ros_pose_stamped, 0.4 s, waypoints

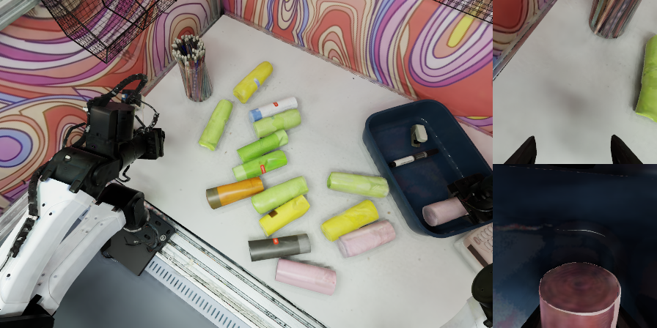R 476 -369 26, 9 -16 -98, -63 -77 7, 53. L 179 378 114, 60 33 -73, 49 -87 1, 60. Camera 42 -5 699, 32 22 -92, 55 -84 -1
right_pose: {position: {x: 0.4756, y: -0.3690, z: 0.0264}, orientation: {x: 0.938, y: -0.334, z: 0.068, w: 0.061}}
right_gripper: {position: 0.0533}
left_pose: {position: {x: 0.1789, y: 0.3776, z: 0.1145}, orientation: {x: -0.900, y: -0.238, z: -0.354, w: 0.088}}
left_gripper: {position: 0.0595}

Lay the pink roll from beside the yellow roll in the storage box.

right_pose: {position: {x: 0.4600, y: -0.3450, z: 0.1311}, orientation: {x: 0.933, y: -0.344, z: 0.090, w: 0.053}}
right_gripper: {position: 0.0539}
left_pose: {position: {x: 0.1789, y: 0.3774, z: 0.1144}, orientation: {x: -0.900, y: -0.238, z: -0.354, w: 0.088}}
left_gripper: {position: 0.0606}
